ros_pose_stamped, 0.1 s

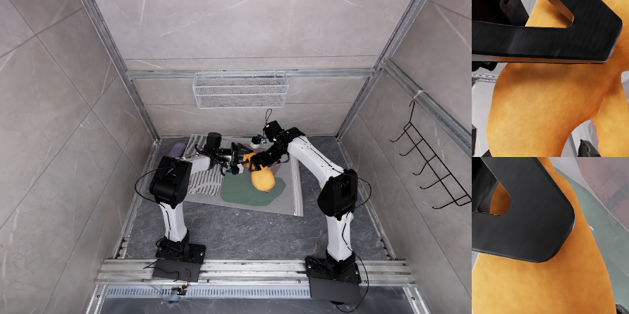R 351 11 176, 0 48 -88, 60 -70 -38, 85. L 402 55 189, 15 -98 -16, -22 13 -97, 47. Camera -156 45 884, 62 8 -78, 11 -99 -1
right_pose: {position: {x: 0.3514, y: 0.0112, z: 0.1763}, orientation: {x: -0.918, y: -0.309, z: -0.077, w: 0.235}}
right_gripper: {position: 0.0852}
left_pose: {position: {x: 0.4021, y: 0.0552, z: 0.1889}, orientation: {x: 0.131, y: -0.751, z: 0.646, w: 0.016}}
left_gripper: {position: 0.0475}

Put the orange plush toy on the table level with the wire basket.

right_pose: {position: {x: 0.3516, y: 0.0109, z: 0.1839}, orientation: {x: -0.915, y: -0.310, z: -0.090, w: 0.242}}
right_gripper: {position: 0.0856}
left_pose: {position: {x: 0.4021, y: 0.0552, z: 0.1888}, orientation: {x: 0.131, y: -0.752, z: 0.646, w: 0.016}}
left_gripper: {position: 0.0064}
